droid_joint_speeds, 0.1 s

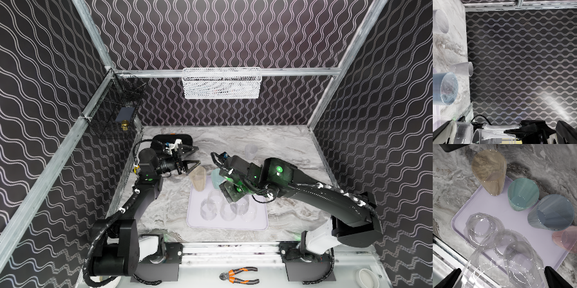R joints 70 90 103 -76 17 29, 171 8 291, 41 31 -85, 59 -80 -1, 70. L joints -1 71 36 37 69 -91, 304 141 284, 34 -94 0, -1 0 100, 94. Camera -123 58 881, 63 0 -77, -1 -100 -1

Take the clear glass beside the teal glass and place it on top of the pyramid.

[0.00, -0.02, -0.08, 0.07, 0.00, 0.00, 0.30, 0.00, 0.00, 0.00, 0.00, 0.00, 0.00, 0.00]
